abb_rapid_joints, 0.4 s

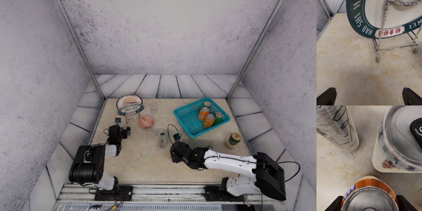R joints 61 79 44 -26 22 34, 210 -57 96, 56 22 -80, 35 -94 -1, 66. L joints 1 88 24 35 -5 0, 384 325 81, 87 9 -48, 8 -100 -6, 88. Camera -125 53 898, 66 1 -75, 0 -100 -1
T_ROB_R: MoveAbsJ [61.5,78.7,43.8,-25.6,22.2,34.4], vmax, fine, tool0;
T_ROB_R: g_MoveTo 65.7;
T_ROB_L: MoveAbsJ [0.7,87.8,24.1,34.6,-5.1,0.5], vmax, fine, tool0;
T_ROB_L: g_MoveTo 88.2;

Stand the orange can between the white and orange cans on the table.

T_ROB_R: MoveAbsJ [61.4,78.3,42.5,-22.9,22.5,33.4], vmax, fine, tool0;
T_ROB_R: g_MoveTo 60.5;
